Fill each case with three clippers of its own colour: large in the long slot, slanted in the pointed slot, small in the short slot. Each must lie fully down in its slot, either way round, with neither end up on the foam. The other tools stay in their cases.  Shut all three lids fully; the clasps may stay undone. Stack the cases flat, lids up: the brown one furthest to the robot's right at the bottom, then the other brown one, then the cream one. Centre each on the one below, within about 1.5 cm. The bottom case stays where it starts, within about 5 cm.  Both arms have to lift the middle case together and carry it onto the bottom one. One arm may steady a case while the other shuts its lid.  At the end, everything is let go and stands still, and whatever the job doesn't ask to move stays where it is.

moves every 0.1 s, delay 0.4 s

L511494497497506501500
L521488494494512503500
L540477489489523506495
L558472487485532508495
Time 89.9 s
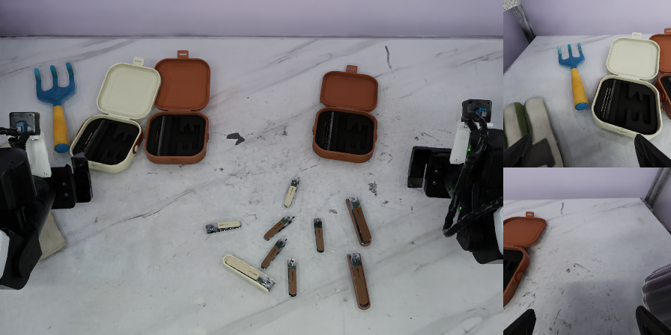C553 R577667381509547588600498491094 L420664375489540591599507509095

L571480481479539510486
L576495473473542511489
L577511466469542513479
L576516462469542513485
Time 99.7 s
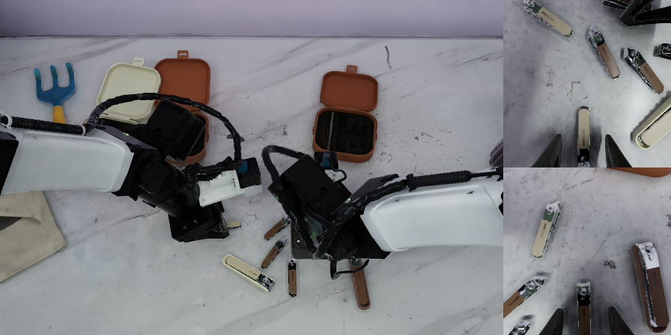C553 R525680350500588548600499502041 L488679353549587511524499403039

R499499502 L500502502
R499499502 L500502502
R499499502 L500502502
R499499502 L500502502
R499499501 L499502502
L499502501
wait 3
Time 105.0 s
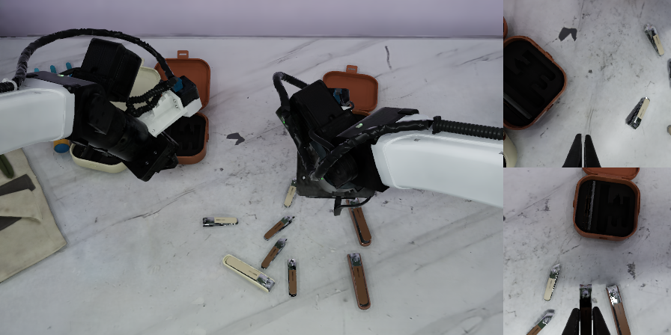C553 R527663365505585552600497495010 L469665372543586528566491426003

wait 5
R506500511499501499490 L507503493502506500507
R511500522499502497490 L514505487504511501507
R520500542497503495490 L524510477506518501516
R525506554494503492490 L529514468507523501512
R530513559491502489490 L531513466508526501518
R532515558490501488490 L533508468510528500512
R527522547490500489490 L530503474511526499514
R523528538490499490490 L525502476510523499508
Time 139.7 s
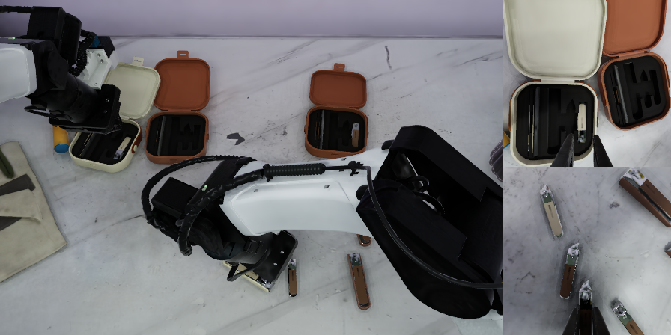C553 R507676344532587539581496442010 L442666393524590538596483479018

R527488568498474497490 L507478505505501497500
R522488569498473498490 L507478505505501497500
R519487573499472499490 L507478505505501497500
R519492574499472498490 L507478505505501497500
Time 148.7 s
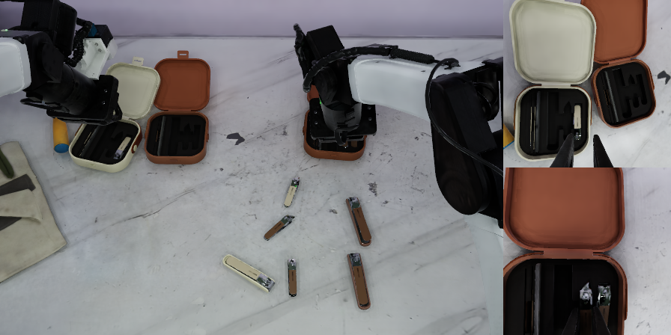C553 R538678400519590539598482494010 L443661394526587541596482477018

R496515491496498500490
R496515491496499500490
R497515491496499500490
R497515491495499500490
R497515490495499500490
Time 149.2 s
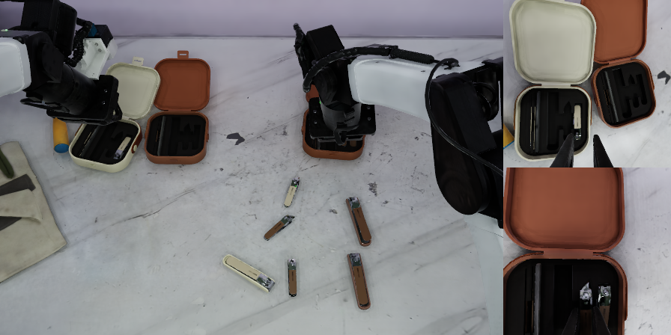C553 R538678400518590540598483494010 L443661394526587541596482477018

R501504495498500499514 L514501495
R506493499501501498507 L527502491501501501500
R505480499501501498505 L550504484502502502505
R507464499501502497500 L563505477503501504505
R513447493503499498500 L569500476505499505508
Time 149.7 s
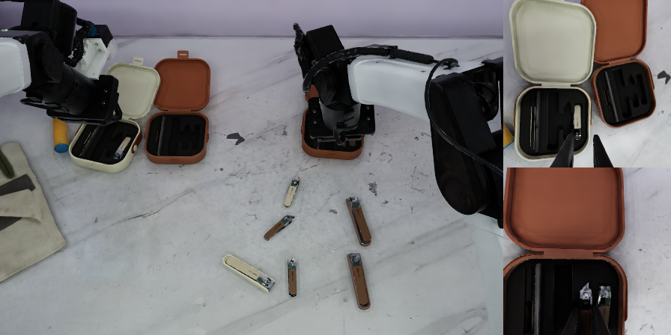C553 R538678400518590540598483494011 L443661394526587541596482477018

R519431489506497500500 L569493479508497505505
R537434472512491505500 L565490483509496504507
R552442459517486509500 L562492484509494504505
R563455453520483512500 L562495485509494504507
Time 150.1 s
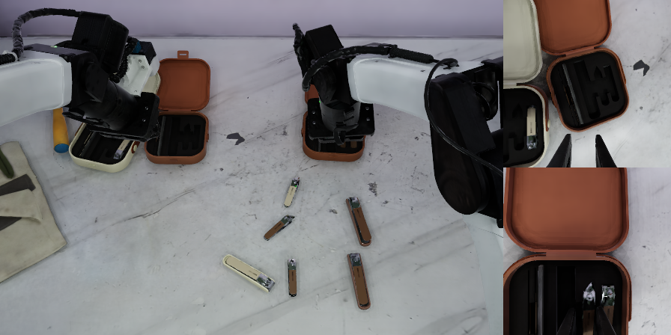C553 R537678399517591538599484496017 L461665387528589537594483470023

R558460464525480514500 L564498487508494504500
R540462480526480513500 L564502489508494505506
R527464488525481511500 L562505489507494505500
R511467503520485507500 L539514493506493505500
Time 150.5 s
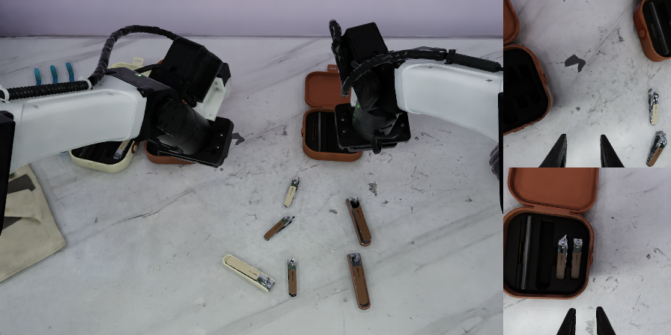C553 R548668384508591540599489505017 L488665378527587540592488464031

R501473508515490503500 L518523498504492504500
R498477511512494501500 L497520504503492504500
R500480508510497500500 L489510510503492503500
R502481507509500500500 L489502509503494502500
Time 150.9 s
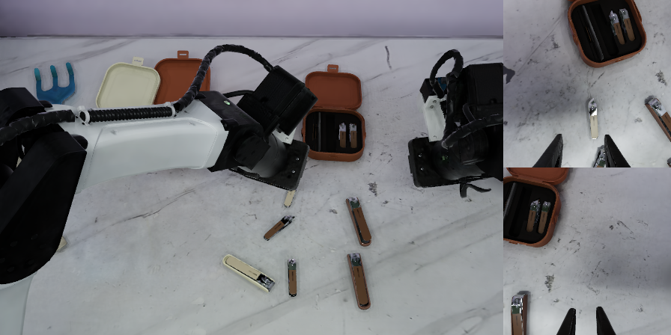C553 R564663371490585552599501517017 L514666371527585545591493460038

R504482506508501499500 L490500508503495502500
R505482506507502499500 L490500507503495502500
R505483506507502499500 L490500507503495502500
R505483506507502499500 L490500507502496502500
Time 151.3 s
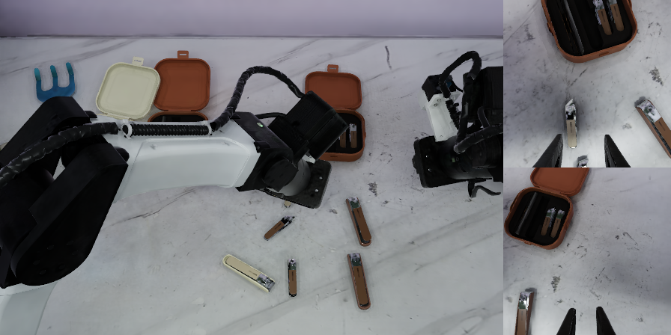C553 R563661372484582556597503525017 L518672368524586546592495461038

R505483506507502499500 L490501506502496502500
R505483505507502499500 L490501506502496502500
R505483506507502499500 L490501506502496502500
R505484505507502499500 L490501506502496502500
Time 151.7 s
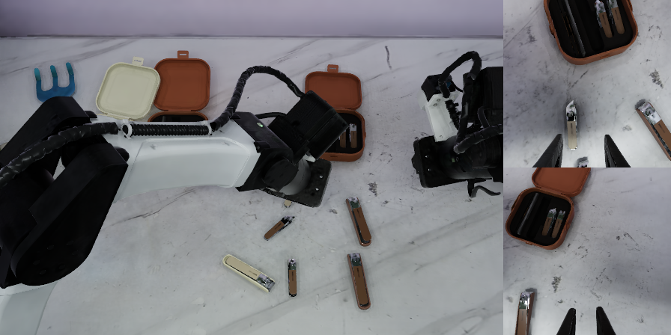C553 R563661372483581556597503525017 L518671369524585547592495462038

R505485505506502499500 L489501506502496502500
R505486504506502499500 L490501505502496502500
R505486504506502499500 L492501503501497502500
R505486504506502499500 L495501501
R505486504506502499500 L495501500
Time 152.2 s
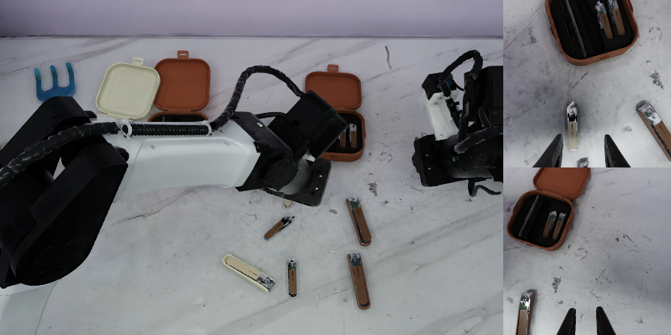C553 R563660372483581557597502526017 L518671369524585547593495463038

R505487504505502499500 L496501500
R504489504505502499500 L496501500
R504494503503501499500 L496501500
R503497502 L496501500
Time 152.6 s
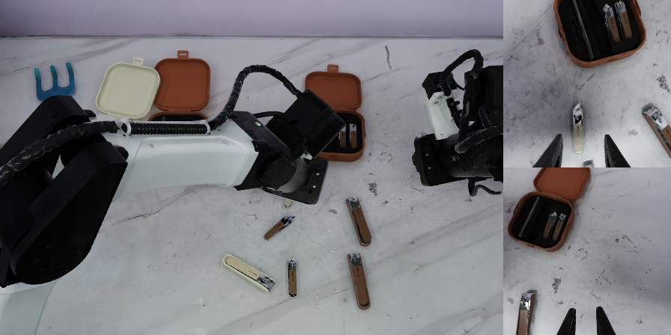C553 R563660372483580557597502526017 L517671370522585549593496465038

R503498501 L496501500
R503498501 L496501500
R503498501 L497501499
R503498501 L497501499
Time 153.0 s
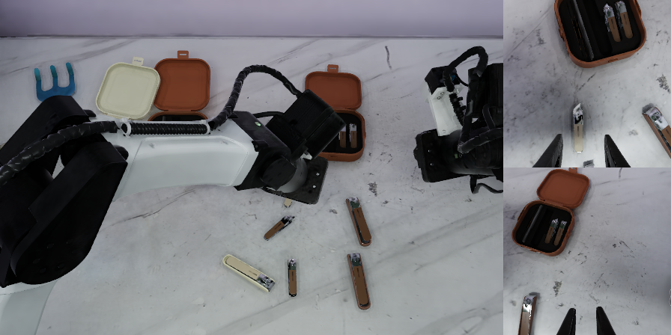C553 R563657373483578560597501526017 L517671370522585549594496465038

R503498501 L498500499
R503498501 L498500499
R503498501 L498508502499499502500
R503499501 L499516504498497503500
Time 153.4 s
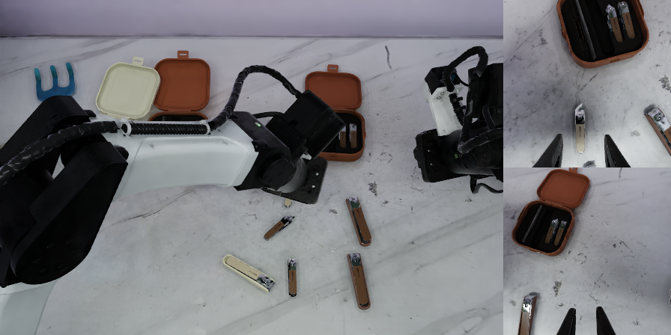C553 R563657373483578560597501526017 L516671370521584549594497465038

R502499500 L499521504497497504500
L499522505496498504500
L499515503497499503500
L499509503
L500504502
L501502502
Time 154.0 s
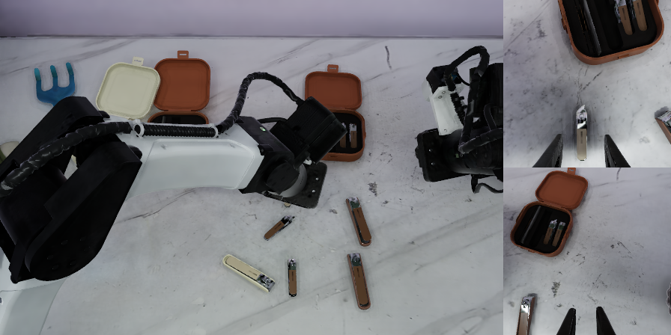C553 R563657373484578561597500525017 L516677371518586548594499467038

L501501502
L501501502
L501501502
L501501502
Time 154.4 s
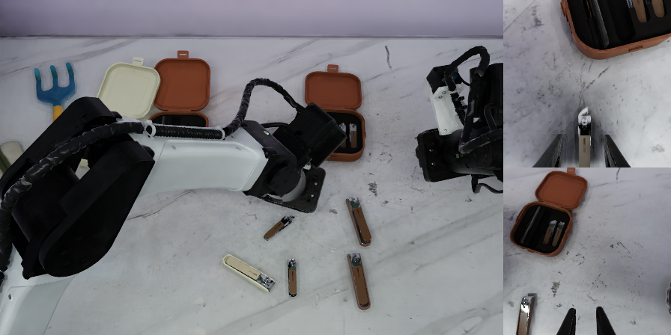C553 R564657373484578561597500525017 L515680371516587547595500468038

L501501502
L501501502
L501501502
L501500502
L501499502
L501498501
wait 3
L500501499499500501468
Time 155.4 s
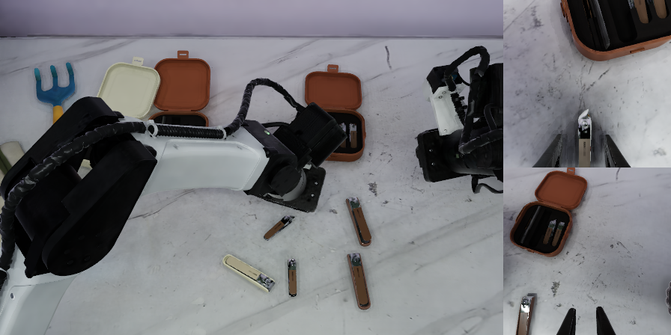C553 R564657373484578561597500525017 L516680372516587547595500468038

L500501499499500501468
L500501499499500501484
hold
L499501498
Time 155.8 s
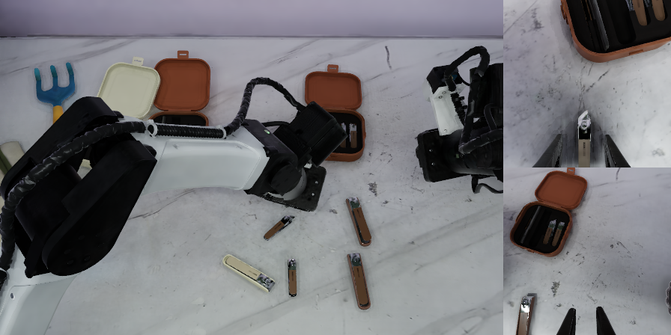C553 R564657373484578561597500525017 L516680372516587547595500468030

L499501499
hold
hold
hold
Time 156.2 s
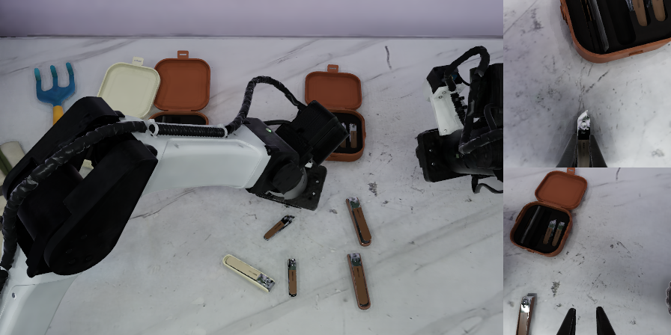C553 R564657373484578561597500525017 L516680372515587546595500468010

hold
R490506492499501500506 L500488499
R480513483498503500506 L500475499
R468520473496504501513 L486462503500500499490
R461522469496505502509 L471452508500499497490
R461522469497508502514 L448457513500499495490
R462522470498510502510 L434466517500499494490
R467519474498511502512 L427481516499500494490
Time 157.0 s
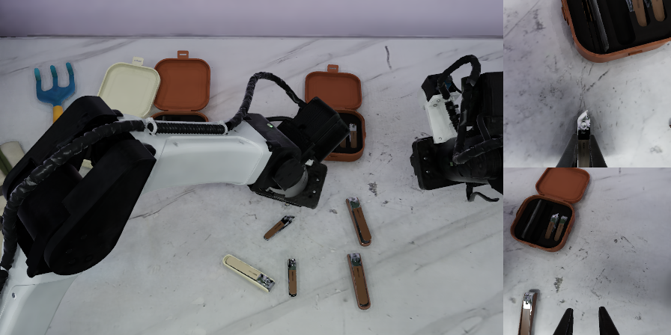C553 R560660369485579560597500525024 L515678372514588545595501468010

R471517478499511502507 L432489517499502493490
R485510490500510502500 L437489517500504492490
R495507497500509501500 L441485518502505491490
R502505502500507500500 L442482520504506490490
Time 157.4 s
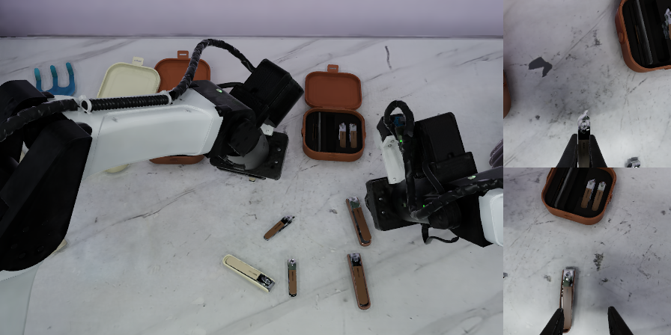C553 R547667358484582555597502525040 L501669377513588545596499474010

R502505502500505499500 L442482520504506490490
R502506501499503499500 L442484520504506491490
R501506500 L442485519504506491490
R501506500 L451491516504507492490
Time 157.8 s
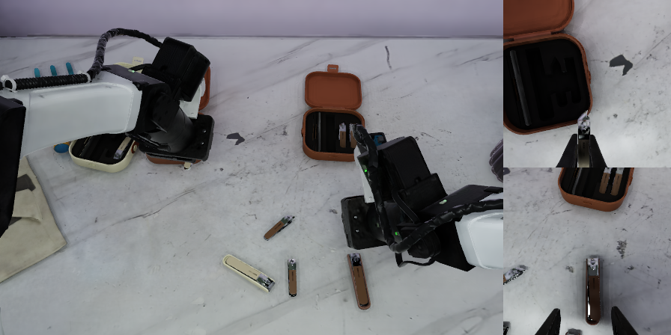C553 R539670352485582555598504520046 L474670383513591540598495481010

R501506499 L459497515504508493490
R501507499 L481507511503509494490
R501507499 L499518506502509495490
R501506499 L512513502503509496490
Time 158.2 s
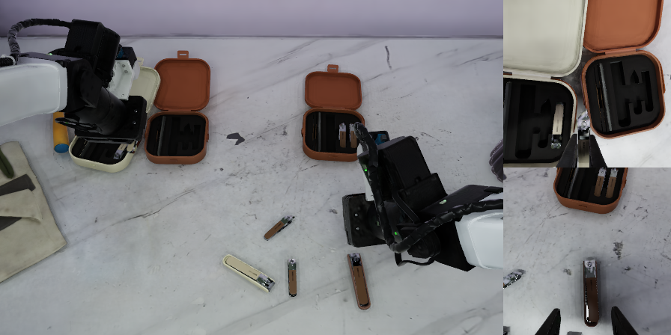C553 R540670353486581557598504517046 L447669392517590541598487486010

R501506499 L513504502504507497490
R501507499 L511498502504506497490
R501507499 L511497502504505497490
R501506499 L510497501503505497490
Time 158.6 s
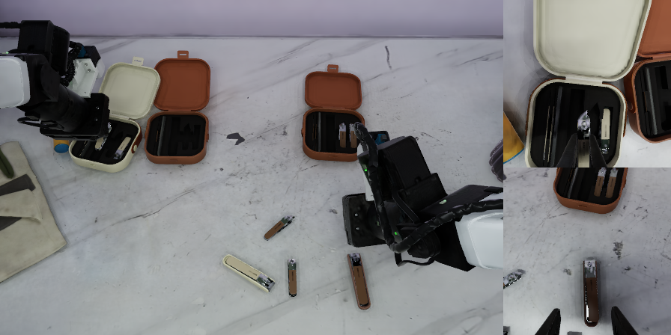C553 R540670353486581557598505517046 L435672395520589540598484486010

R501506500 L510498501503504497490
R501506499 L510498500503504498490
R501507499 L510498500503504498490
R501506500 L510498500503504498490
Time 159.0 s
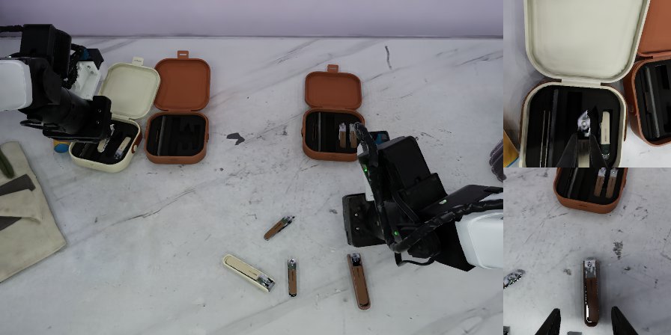C553 R540670353486581557598505517046 L436673395522589540597484483010

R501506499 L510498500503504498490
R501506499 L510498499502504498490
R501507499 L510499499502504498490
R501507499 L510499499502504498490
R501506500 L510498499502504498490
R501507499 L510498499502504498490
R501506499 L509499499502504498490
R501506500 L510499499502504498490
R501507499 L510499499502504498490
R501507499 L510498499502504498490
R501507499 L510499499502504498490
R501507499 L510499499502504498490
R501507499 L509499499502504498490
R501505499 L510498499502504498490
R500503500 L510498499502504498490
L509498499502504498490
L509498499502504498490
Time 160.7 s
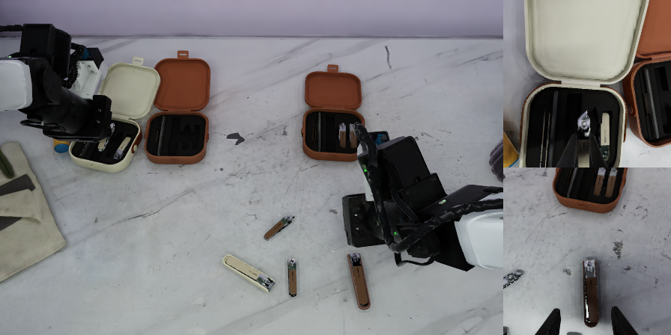C553 R540670353487582556599504517046 L436673395522589541597484483010

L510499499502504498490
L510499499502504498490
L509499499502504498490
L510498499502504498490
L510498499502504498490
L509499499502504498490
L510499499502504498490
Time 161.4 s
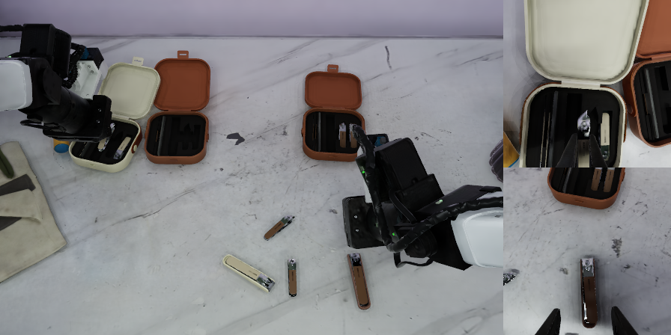C553 R540672353488582556599503516046 L436673395522589541597484483010

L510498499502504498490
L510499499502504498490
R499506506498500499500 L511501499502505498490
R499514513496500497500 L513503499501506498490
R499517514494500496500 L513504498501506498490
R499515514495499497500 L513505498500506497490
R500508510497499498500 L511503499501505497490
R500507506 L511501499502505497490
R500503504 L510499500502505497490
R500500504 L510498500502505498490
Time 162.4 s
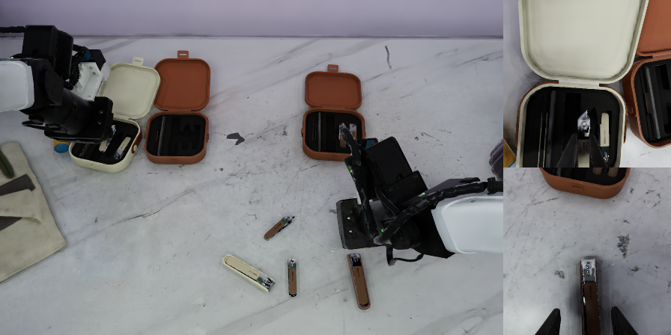C553 R540677354492586550599501515046 L437674395522589540597484482010

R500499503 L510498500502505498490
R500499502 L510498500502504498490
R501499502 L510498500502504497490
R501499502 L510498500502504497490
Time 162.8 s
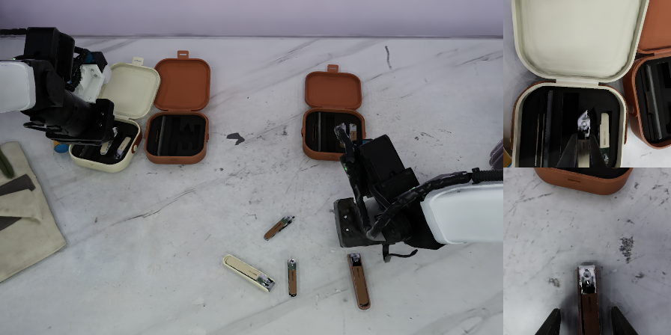C553 R540680356493587549599499515046 L437675395523589539597483482010

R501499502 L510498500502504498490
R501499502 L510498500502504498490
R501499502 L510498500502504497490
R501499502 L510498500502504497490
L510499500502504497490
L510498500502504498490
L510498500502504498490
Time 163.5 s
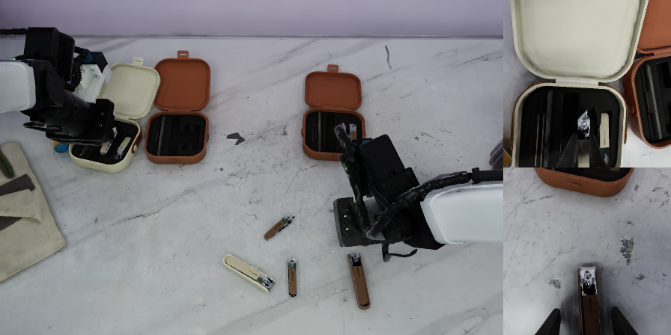C553 R540680356493587549599500515046 L437675395523589539597483482010

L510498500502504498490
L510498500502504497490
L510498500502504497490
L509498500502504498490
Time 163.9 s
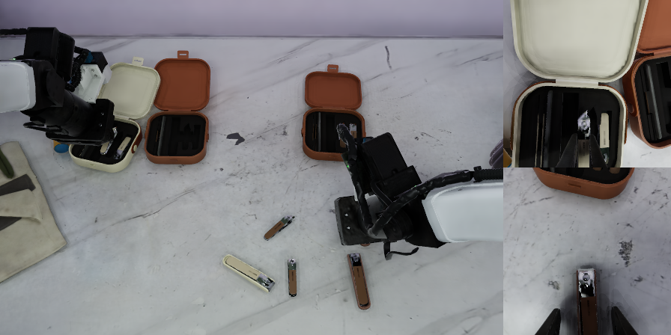C553 R540680357492587549599500516046 L437675395523589539597483482010

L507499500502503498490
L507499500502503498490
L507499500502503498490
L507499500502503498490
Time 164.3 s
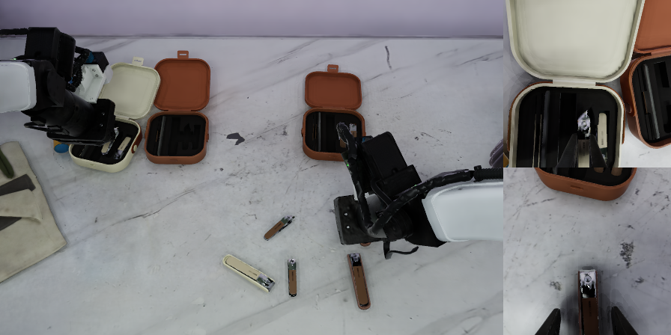C553 R540679357492587549599500516046 L437675395523589539597483481010

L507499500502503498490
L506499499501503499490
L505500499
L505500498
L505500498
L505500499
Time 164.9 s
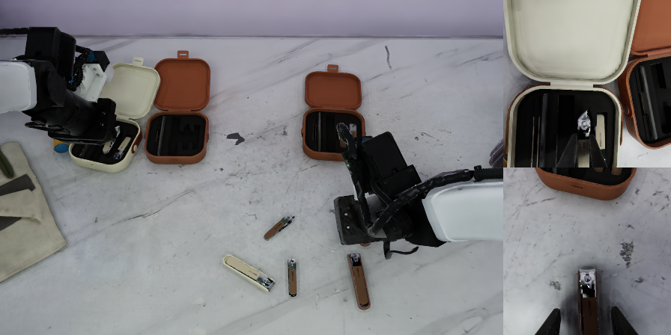C553 R540680357492587549599500516046 L438675395524589540596483480011

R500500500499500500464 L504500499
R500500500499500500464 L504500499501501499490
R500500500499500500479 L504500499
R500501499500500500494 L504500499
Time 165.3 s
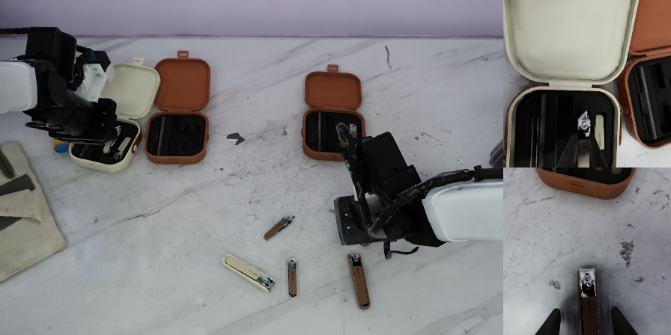C553 R540680356492587548599500516046 L438675395524588540596483479011

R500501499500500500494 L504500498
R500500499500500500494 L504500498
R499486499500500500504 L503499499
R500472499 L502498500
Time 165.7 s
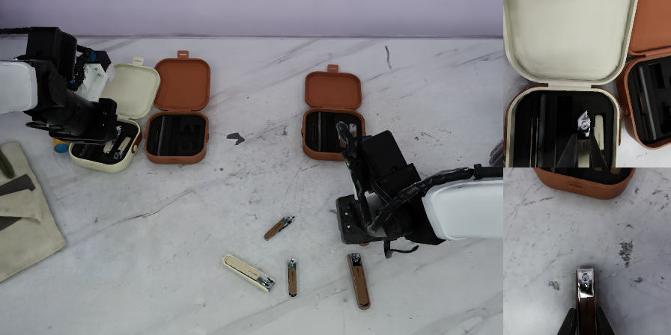C553 R540680357492587548599500516017 L438675395524588540596483479011

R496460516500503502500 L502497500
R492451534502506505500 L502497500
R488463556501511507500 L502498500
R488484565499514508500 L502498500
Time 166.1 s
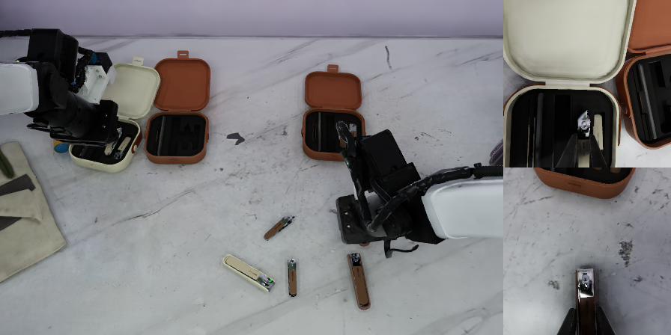C553 R540679356493588547599499516017 L439675395525589539596483479011

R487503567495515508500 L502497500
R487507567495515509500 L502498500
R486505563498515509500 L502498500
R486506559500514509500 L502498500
